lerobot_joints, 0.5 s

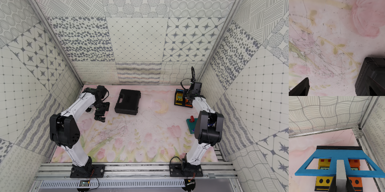R joints -10 105 78 -11 1 1, 516 -403 156, 76 -16 -63, -21 -98 0, 12. L joints -11 104 89 -75 2 -96, 326 235 122, -3 -6 -100, 100 -8 -2, 92. Camera -106 -40 878, 63 -1 -78, -1 -100 1
{"right_j1.pos": -10.0, "right_j2.pos": 105.1, "right_j3.pos": 77.8, "right_j4.pos": -10.6, "right_j5.pos": 1.2, "right_j6.pos": 0.9, "right_grip.pos": 13, "left_j1.pos": -10.9, "left_j2.pos": 103.8, "left_j3.pos": 89.0, "left_j4.pos": -75.4, "left_j5.pos": 2.4, "left_j6.pos": -96.4, "left_grip.pos": 99}

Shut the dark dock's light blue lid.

{"right_j1.pos": -10.0, "right_j2.pos": 101.8, "right_j3.pos": 66.3, "right_j4.pos": -5.2, "right_j5.pos": 1.3, "right_j6.pos": 0.7, "right_grip.pos": 12, "left_j1.pos": -10.9, "left_j2.pos": 103.8, "left_j3.pos": 89.0, "left_j4.pos": -75.4, "left_j5.pos": 2.4, "left_j6.pos": -96.4, "left_grip.pos": 99}
